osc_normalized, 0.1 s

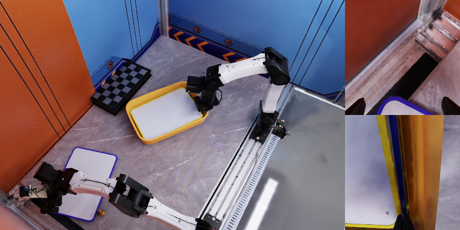R 271 -177 64, 8 3 -100, -61 -79 -7, 0. L 597 521 46, 47 47 -75, 71 -71 0, 87. Camera -39 547 1175, 31 -47 -83, -84 -54 -1

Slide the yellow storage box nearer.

[-0.046, -0.067, 0.001, 0.000, 0.000, 0.000, 1.00, 0.000, 0.000, 0.000, 0.000, 0.000, 0.000, -0.91]
